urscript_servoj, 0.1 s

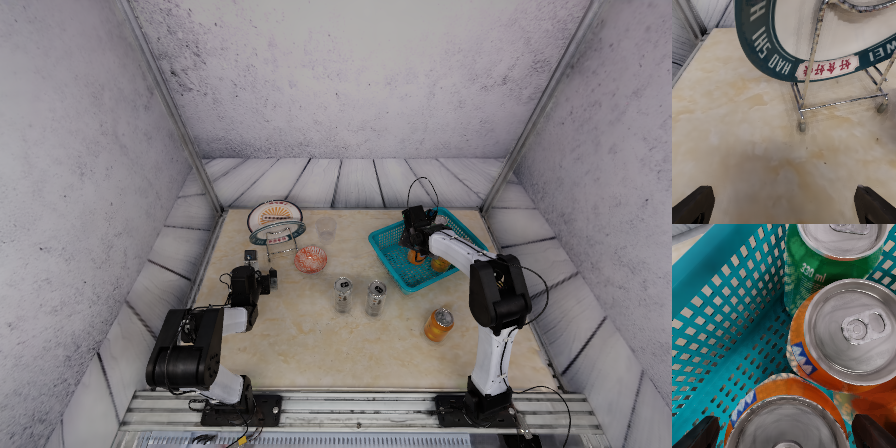R joints 16 115 86 -32 24 37, 490 -239 100, 54 -28 -79, -47 -88 -1, 81. L joints 1 88 24 35 -5 0, 384 325 81, 87 9 -48, 8 -100 -6, 88. Camera -125 53 898, 66 1 -75, 0 -100 -1
servoj([0.2865, 2.0157, 1.5062, -0.5529, 0.4233, 0.6465]) # right
rq_move(20) # right
servoj([0.0116, 1.5326, 0.4212, 0.6032, -0.0893, 0.0084]) # left
rq_move(0) # left

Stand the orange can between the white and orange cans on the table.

servoj([0.2865, 2.0157, 1.5062, -0.5525, 0.4224, 0.6464]) # right
rq_move(33) # right
